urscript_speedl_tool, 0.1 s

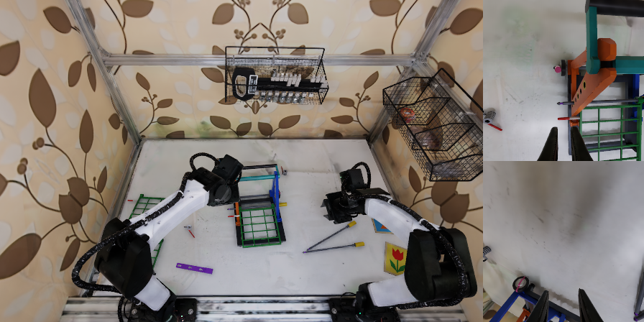R 303 825 441, -24 91 33, 20 38 -90, 28. L -55 737 447, 8 91 41, 99 -13 8, 12. Camera 898, 0 77 63, 100 0 0

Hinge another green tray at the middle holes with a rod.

speedl(in_tool([0.104, 0.157, -0.048, -0.48, -0.31, 0.17]), a=5) # right
rq_move(177) # right
speedl(in_tool([0.084, -0.235, 0.066, 0.18, -0.09, 0.16]), a=5) # left
rq_move(222) # left
